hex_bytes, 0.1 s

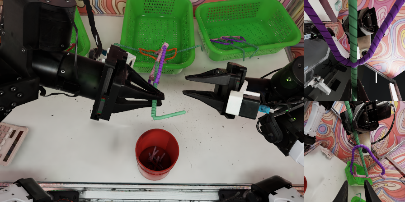R 89 362 220, -100 -6 6, 9 -72 69, 26. L 14 304 161, 95 30 -13, 32 -84 44, 7. Camera 690, 3 89 45, 100 -3 0

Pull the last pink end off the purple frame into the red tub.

8047F782780880280DB567FC7FA7FB800800800F3A
